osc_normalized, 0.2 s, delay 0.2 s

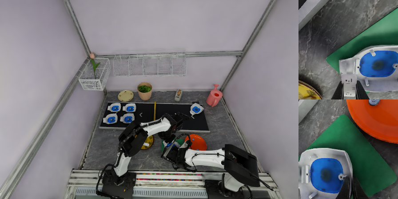R 182 -53 24, 54 -9 -83, -57 -77 -29, 6. L 243 29 53, -3 1 -100, -60 -80 1, 18. Camera -100 89 894, 64 8 -76, 9 -100 -3

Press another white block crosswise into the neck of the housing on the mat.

[0.000, 0.000, 0.000, 0.000, 0.000, 0.000, 1.00, -0.003, 0.004, -0.002, 0.000, 0.000, 0.000, 1.00]
